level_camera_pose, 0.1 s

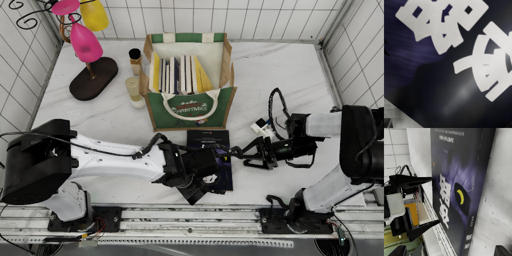R 165 700 288, -91 40 -8, 40 92 4, 74. L -7 735 229, 15 97 19, 65 5 -76, 92. Camera 752, 0 87 49, 100 0 0
R541675322409540492540592504074 L498684307515597519565505424092

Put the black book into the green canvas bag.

R541675324408538490538592501074 L500683313513596526570510429092
